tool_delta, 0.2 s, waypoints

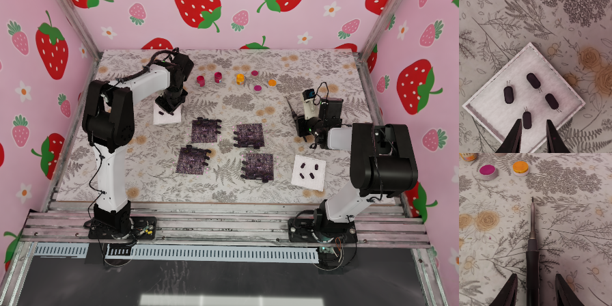R 245 791 549, -19 65 73, 97 0 25, 40. L -235 790 612, -28 92 27, 60 -5 80, 25. Camera 832, -2 89 46, 100 2 0

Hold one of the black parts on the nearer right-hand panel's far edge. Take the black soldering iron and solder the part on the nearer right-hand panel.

R500500500500500500499 L489494504508494496499
